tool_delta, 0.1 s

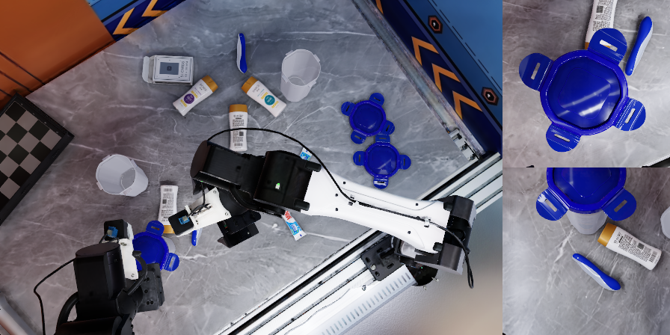R -70 801 31, -48 84 -26, -47 1 88, 92. L -198 793 -75, -2 97 25, 99 -1 13, 59. Camera 1023, 0 99 14, 100 0 0

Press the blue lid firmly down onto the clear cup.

R500500500500500500501 L500498497501501500501
